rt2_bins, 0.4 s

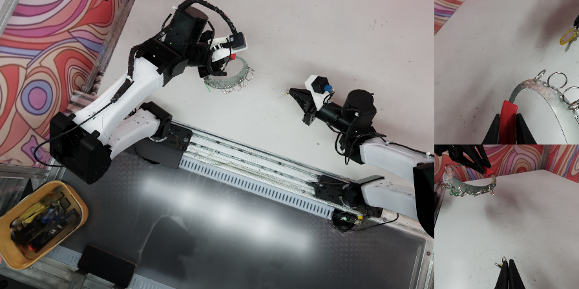R 217 -40 109, 33 89 -31, 93 -36 -5, 2. L 237 169 159, 51 -52 -68, -83 -52 -22, 18. Camera -113 76 882, 15 5 -99, 33 -95 0

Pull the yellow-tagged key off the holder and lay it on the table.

0 146 102 112 114 130 105 255 116 146 149 112 128 164 255
